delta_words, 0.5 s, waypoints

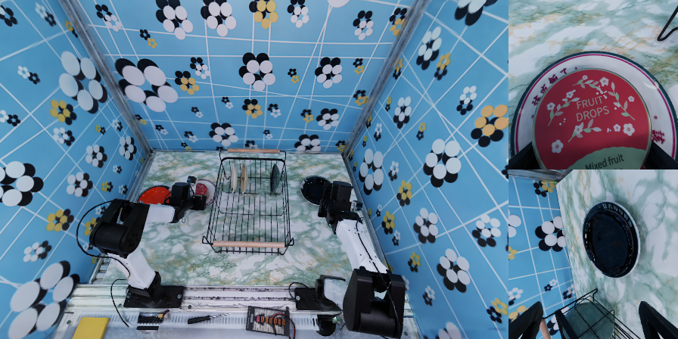R 304 740 468, 12 64 76, -11 77 -63, 92. L -275 866 537, 12 69 72, 98 1 -17, 93. Camera 901, 1 77 63, 100 -1 0

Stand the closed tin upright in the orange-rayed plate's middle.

R tipaway 0 open 1 L left 2 up 14 near 25 tipnear 1 ccw 1 tipright 1 open 1
